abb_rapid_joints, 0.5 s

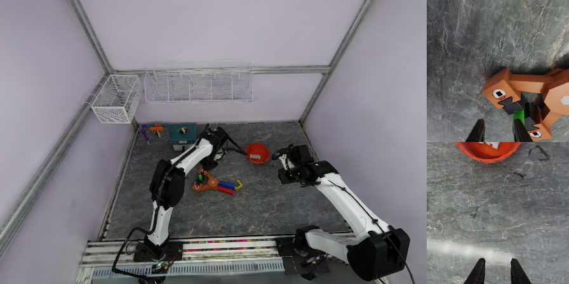R joints 10 66 56 -56 0 0, 262 -259 145, 40 7 -91, 18 -98 0, 23. L joints -34 119 103 -72 -12 24, 358 104 95, 14 17 -98, -84 -51 -21, 29. Camera -106 77 873, 63 -2 -78, -3 -100 0
T_ROB_R: MoveAbsJ [10.0,66.3,56.0,-55.6,0.1,-0.3], vmax, fine, tool0;
T_ROB_R: g_MoveTo 23.1;
T_ROB_L: MoveAbsJ [-34.4,118.9,103.2,-72.1,-12.4,23.9], vmax, fine, tool0;
T_ROB_L: g_MoveTo 28.6;

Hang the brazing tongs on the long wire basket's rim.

T_ROB_R: g_MoveTo 23.2;
T_ROB_L: MoveAbsJ [-38.9,115.6,104.0,-75.4,-9.0,49.4], vmax, fine, tool0;
T_ROB_L: g_MoveTo 27.8;
